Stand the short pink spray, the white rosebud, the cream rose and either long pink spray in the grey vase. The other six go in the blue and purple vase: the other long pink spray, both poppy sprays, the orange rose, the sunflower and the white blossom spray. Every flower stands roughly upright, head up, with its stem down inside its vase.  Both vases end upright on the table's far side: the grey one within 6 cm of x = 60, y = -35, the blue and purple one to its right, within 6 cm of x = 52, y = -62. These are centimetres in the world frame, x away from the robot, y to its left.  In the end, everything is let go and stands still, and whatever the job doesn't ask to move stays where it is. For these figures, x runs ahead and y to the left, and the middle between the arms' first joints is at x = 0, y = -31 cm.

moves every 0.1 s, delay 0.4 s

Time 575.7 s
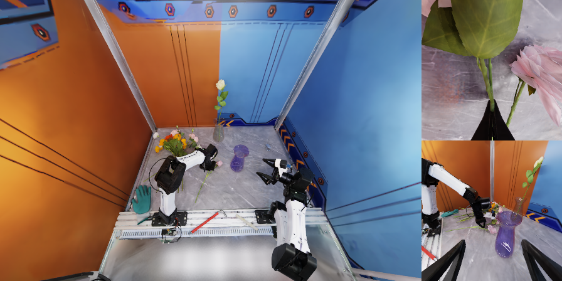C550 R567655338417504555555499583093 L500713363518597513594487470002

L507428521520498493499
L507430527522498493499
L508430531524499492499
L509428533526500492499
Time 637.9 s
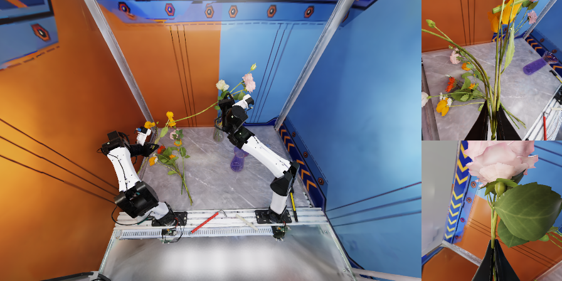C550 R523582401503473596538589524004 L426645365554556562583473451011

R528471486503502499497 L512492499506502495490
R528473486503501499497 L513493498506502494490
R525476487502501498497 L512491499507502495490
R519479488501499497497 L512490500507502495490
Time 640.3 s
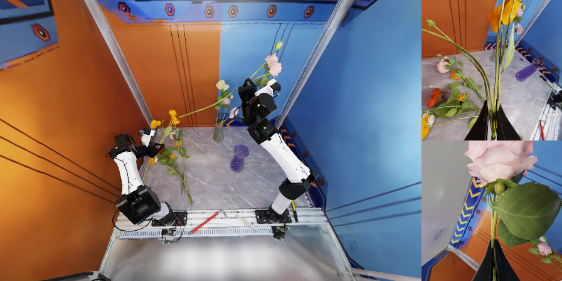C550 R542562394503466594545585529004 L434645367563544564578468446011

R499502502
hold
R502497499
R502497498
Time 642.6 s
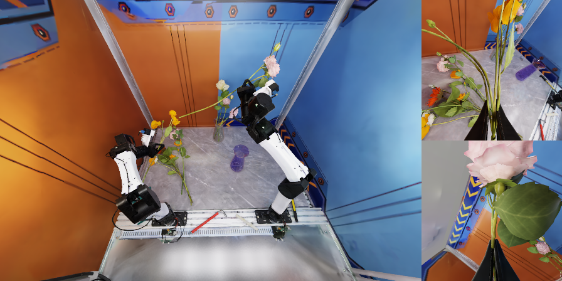C550 R542564397504467594545585527004 L433645366563545563578467446011

R499486490514497472498 L531475485522503491490
R499487492514498472498 L530472491525504490490
R495486492515498472498 L530469494526504490490
R491485492515498472498 L528465496527504491490
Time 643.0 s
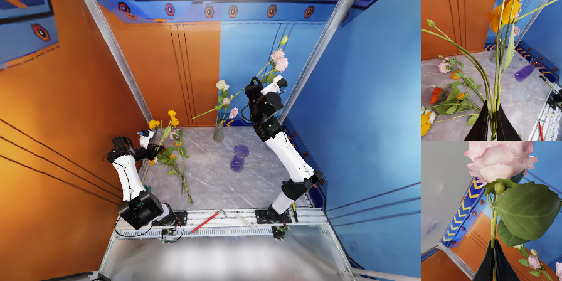C550 R550562399501462593559575530004 L435642361562541567578471445011

R484485495515498472498 L527463496528504491490
R478488500515499472498 L526461496528503492490
R468493509514499472498 L525461494528502492490
R463497516512500474498 L522462494526501493490
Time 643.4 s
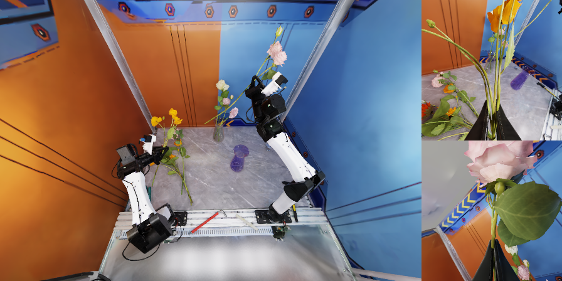C550 R550562400489455588575554537004 L445637357565521573576476439011

R465500516509500478498 L515465494523499494490
R470500513508500482498 L506473496517497496490
R476498507507500486498 L500482497512496497490
R478498505506500488498 L498490498507496498490
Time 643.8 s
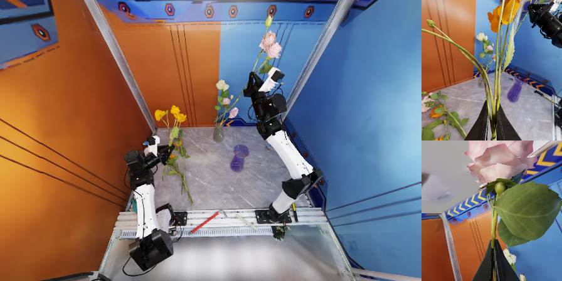C550 R545558401476447581585529544004 L455630356570500571570484431011

R480500504504500490498 L498496499505496499490
R482503505502499491498 L498499499503497499490
R484506507501499492498 L498501500502497499490
R485506508500499493498 L499501500502498499490
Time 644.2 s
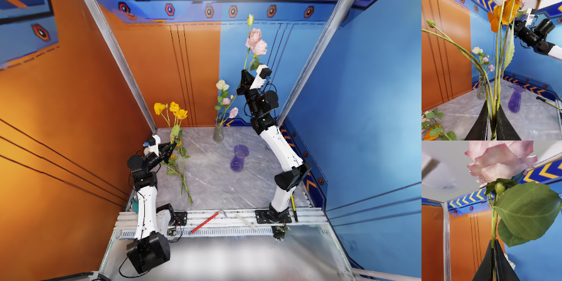C550 R537558406468445577589511544004 L458623355571488570569492428011

R484507508500500493498
R484507508499500494498
R486508507499500495498
R490508505499499496498
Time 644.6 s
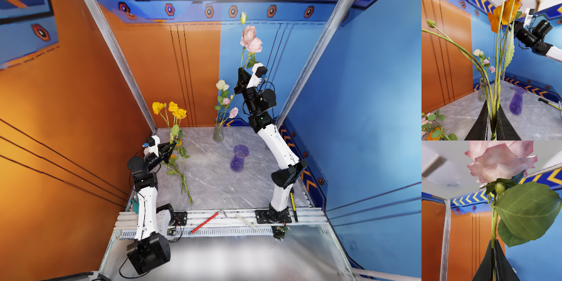C550 R534556407465444575589503545004 L457623355569485571571494429011

R493508505498499497498
R494507504498499497498
R494507504498500498498
R495507504
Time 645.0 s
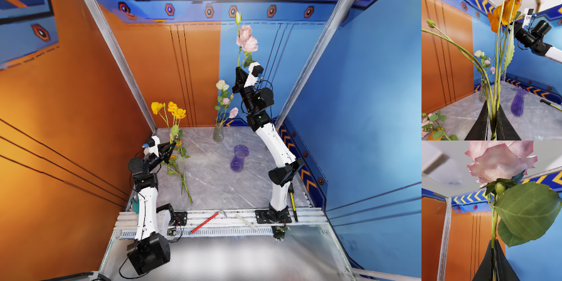C550 R531556408463444574590499544004 L457622355568484571571494430011

R495506504
R496505503
R497504502
R499502501
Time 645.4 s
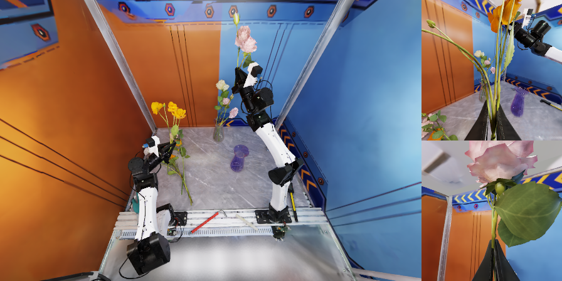C550 R531557408462445574589498545004 L457622355568484571571494430011

hold
hold
hold
R494509507498500498498
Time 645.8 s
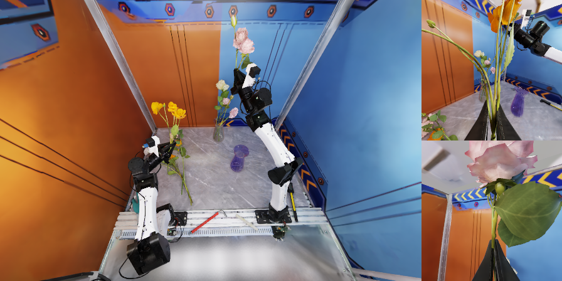C550 R530558409461446575589497545004 L457622355568484571571494430011

R487518515495500496498
R481528522493500494498
R478533527491500493498
R479535527490500493498
R480532525491501494498
R483532522493501494498
R485533521494501495498
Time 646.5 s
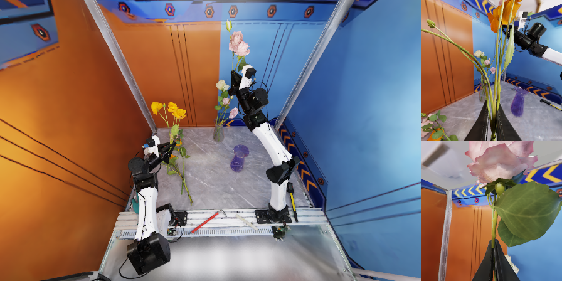C550 R526563413459451577589496545004 L457623355568484571571494430011

R490528518495501496498
R491531519496501497498
R490536521495501497498
R490536521496501497498
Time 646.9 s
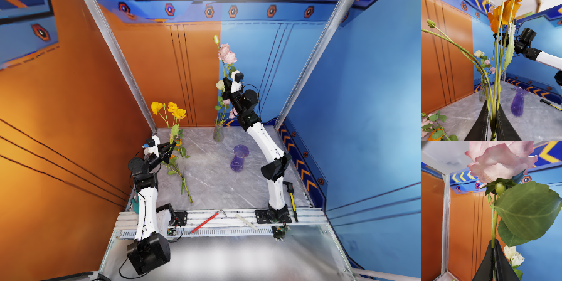C550 R519575421455461581588494546004 L457623355568484571571494430011

R489540523495501496498
R488541524496501496498
R490537521496501496498
R490538522496501496498
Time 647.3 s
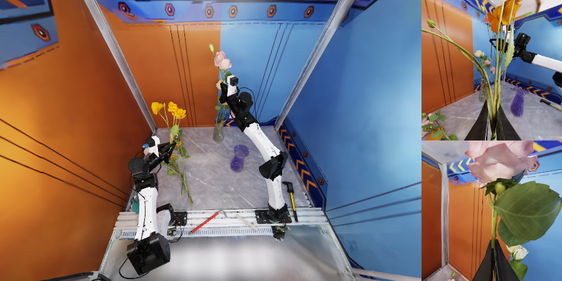C550 R516584426454467582588493546004 L457623355568484571571494430011

R490537521497500497498
R490534519497500497498
R494522513
R496514510500500499498
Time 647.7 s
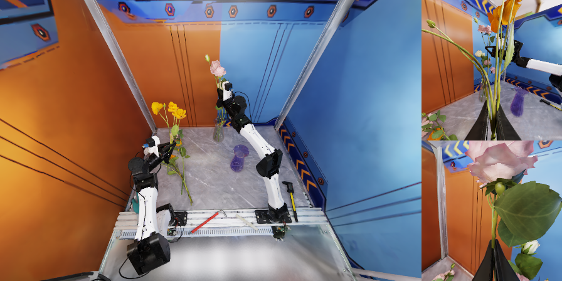C550 R512596433453473584588492547004 L457623355568484571571494430011

R497506506
R498504506502500500498
R498504506501500500498
R498502505
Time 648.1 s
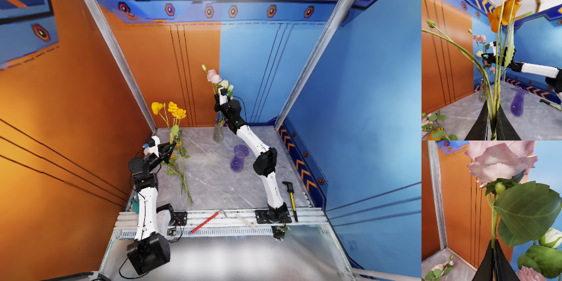C550 R509609439452481586588491547004 L457623355568484571571494430011

R498500504
R499500504
R498501504502500501498
R498501504501500500498
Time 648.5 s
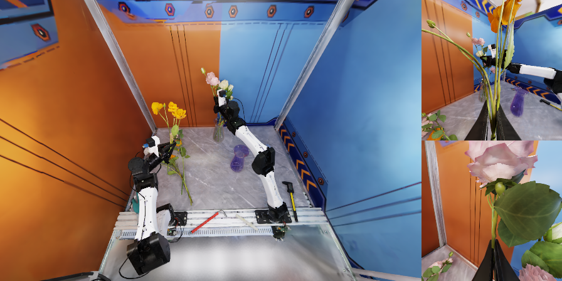C550 R507613441452483586588490547004 L457623355568484571571494430011

R499498503
R500496501
R500495500
R500495500
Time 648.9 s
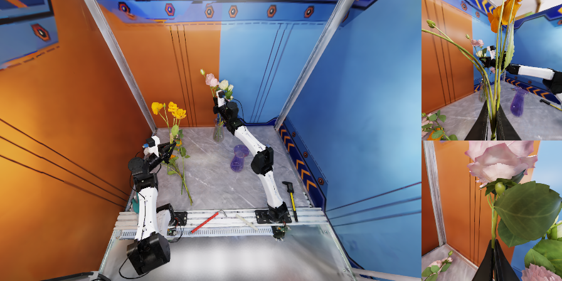C550 R507615442452484586588490547004 L457623355568484571571494430011

R501495500
R500495500
R500496500
R500497500
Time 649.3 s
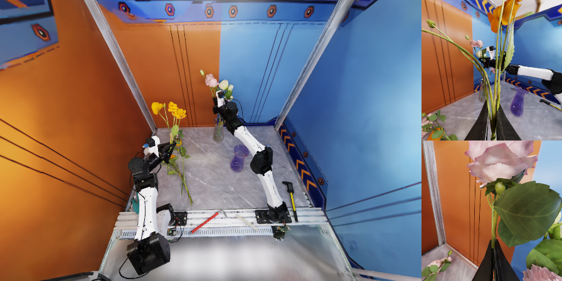C550 R506616443452484586588490547004 L457623355568484571571494430011

R501498500
R501498500
R500498500
R500498500
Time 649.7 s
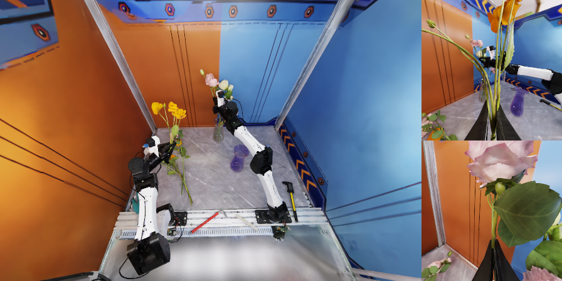C550 R506615443452483586588490547004 L457623355568484571571494430011

R500498500
R501498499
R501498499
hold
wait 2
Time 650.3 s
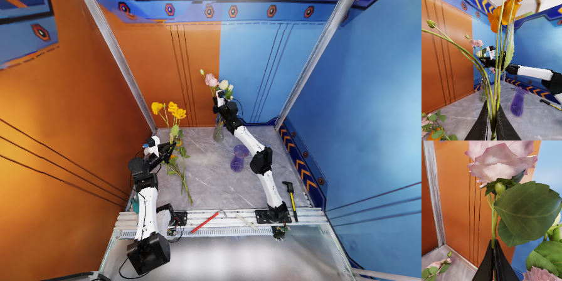C550 R506615443452483586588490547004 L457623355568484571571494430011

hold
hold
R500501500500500500540
R500501500500500500540
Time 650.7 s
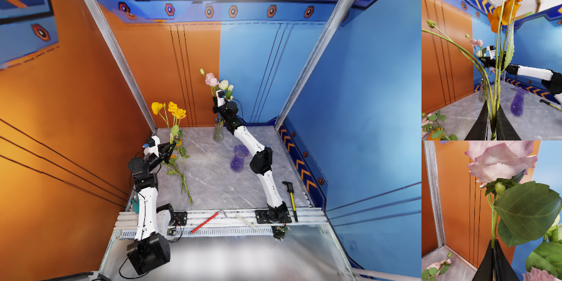C550 R506615443452482586588490547004 L457623355568484571571494430011

R500501500499501500539
R500503501499501500514
R500503500499501500507
R500503500
hold
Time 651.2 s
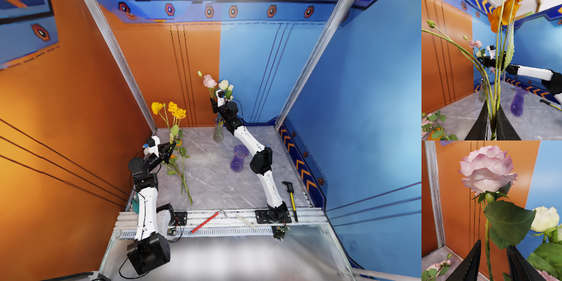C550 R506614443452481586588490547045 L457623355568484571571494430011

R501496499
R508495485
R515495472
R521491460
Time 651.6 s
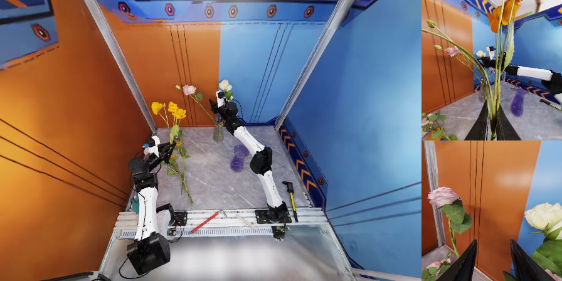C550 R506616443452482586588489547055 L457623355568484571571494430011

R525470453506500503500
R526458450509499505500
R526462451509499505500
R525474454507498504500
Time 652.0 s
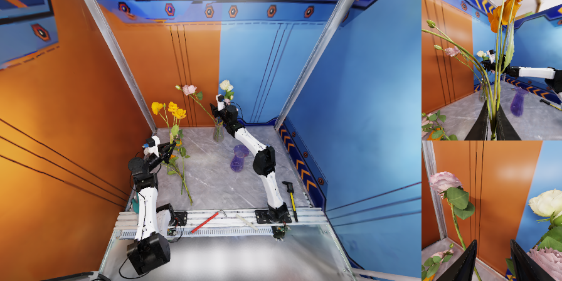C550 R508624440451490587587489548055 L457623355568484571571494430011

R524486457504497503500
R523493460502495502500
R523495460501493502500
R525495460501492502500
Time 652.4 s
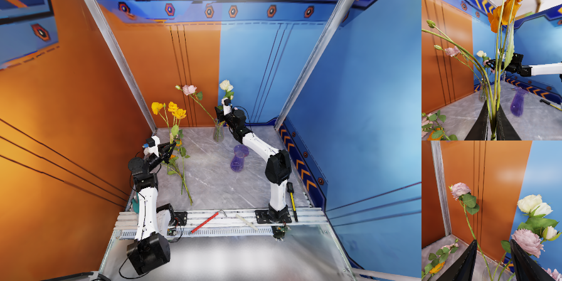C550 R516619425451488586587490548055 L457623355568484571571494430011

R525495460500492502500
R523497459499491502500
R521499458499490501500
R521502459498490501500
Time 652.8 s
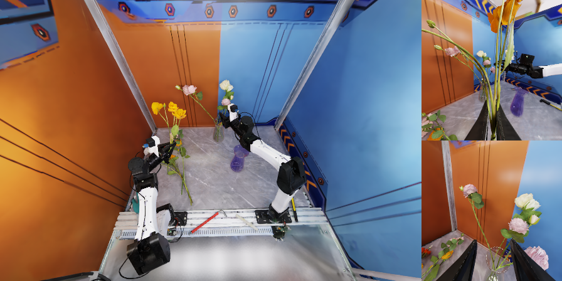C550 R522621412448489585585490551055 L457623355568484571571494430011

R521505460497490500500 L512492501
R520508460496490500500 L525484502
R519511460495489499500 L534476503
R519514460494489499500 L533468503503497501490
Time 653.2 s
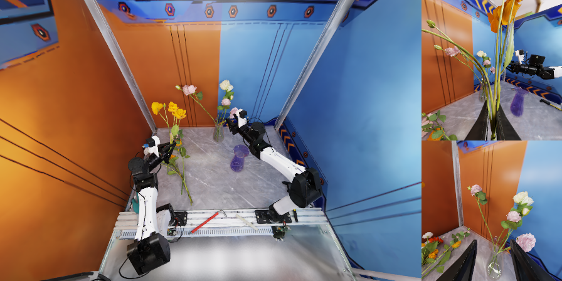C550 R531622400442490581582491557055 L457623355568484571571494430011

R518515460494489499500 L529468506503494500490
R518517460493489499500 L527471509502493500490
R517517459493489499500 L527473511501493500490
R518518459492489499500 L527472512501492500490
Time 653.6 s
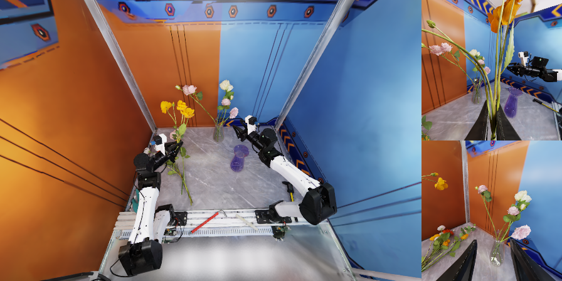C550 R539623387436491576577491563055 L468620354573485566566492425011

R517519459492489499500 L527473513501492500490
R517520460491488498500 L527472511502493500490
R516521460491488498500 L527471511502493500490
R516522459490488499500 L526467508504493500490
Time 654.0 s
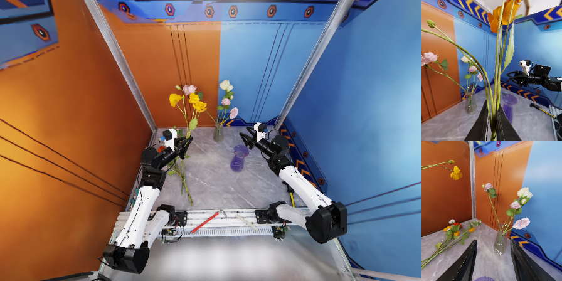C550 R546626375431494572572492569055 L481611354575484564564494424011

R515525458490488499500 L527464507504494500490
R514527458490487499500 L528465508504494499490
R513528459490487499500 L529467508503495499490
R511535464490488500500 L530470508503495499490
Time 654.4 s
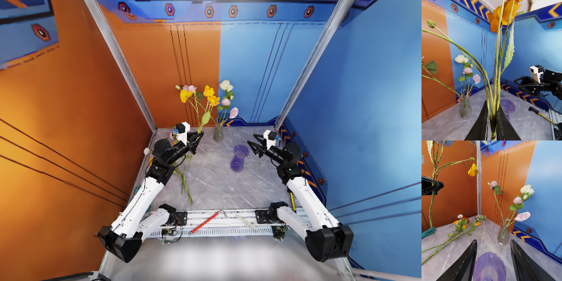C550 R554628363426497567567492574055 L494606357575487565564492424011

R508540467491489500500 L530470509503496499490
R507544470492490501500 L531470508503496499490
R506544473495492501500 L532474510503497499490
R506544476496493501500 L534478511503497499490
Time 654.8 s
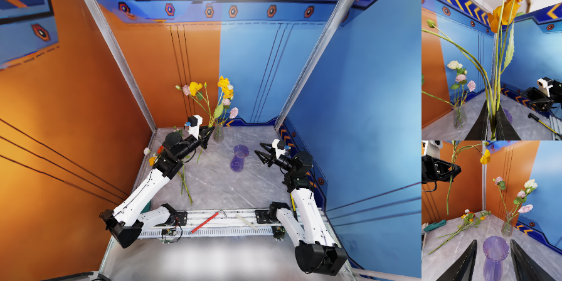C550 R562634351422500563562494578055 L507598358575486564564493424011

R505543478498494500500 L535482513503498499490
R502526484500494500500 L536486515503498499490
R498512489501495499500 L536489516504499498490
R497502493501495499500 L536490516504499498490
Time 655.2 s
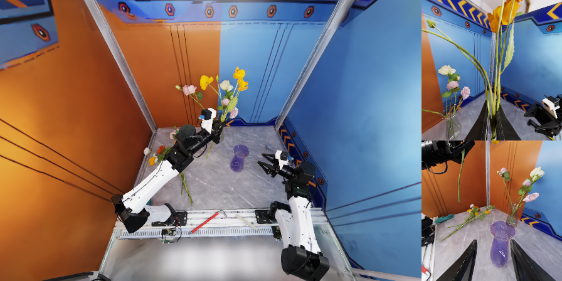C550 R566647343419504559559499581055 L520592360576486564564494423011

R497500495501497500500 L536489516505500497490
R498500496 L537486515505500496490
R499500497 L534485513506500495490
R500502499 L523484509505500495490
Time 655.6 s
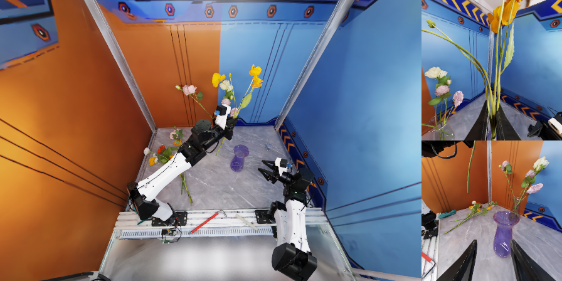C550 R568655339418504557557499582055 L534593365576488563563495423011

R500502500 L518484507505500495490
R500502500 L514483507505500495490
R500502501 L515482507505500495490
R501502501 L514485506505500496490
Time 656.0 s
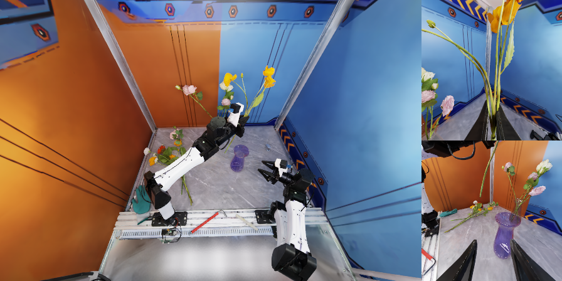C550 R567655338417504555555497583055 L547595370578488562562495422011

L513488505504500496490
L510489504504499497490
L508488504504499496490
L507487503504499496490
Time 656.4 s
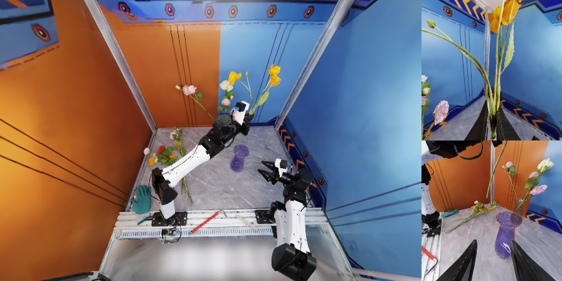C550 R567655338416504555555499584055 L553595373578486561561495421011

L507487503504500497490
L508487504504500497490
L505488503504500497490
L503490501503500498490
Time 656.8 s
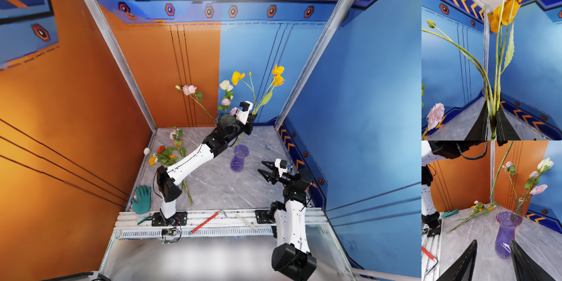C550 R567655338416504555555499584055 L556596374578486561561495421011

L502492500503500498490
L501491500503499498490
L501491500503499498490
L501491500503500498490
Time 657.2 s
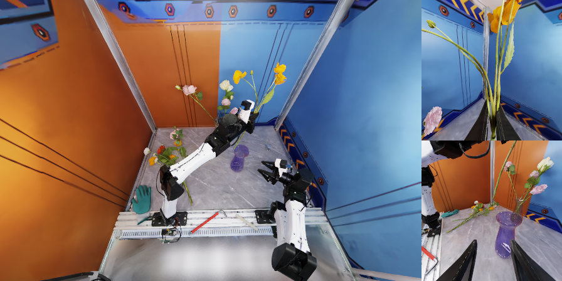C550 R567655338416504555555499584055 L558595375578485561561495421011

L501492501503500498490
L500494501
L500495500
L500497500
L500498500
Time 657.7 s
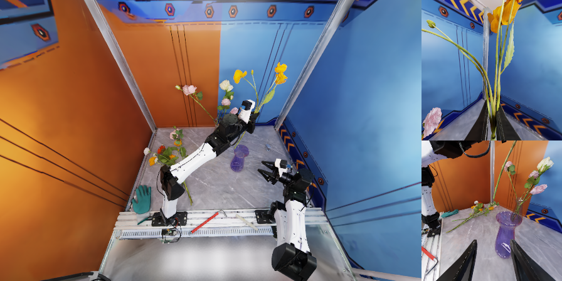C550 R567655338417504555555499584055 L559594375578484561561496421011

hold
hold
hold
hold
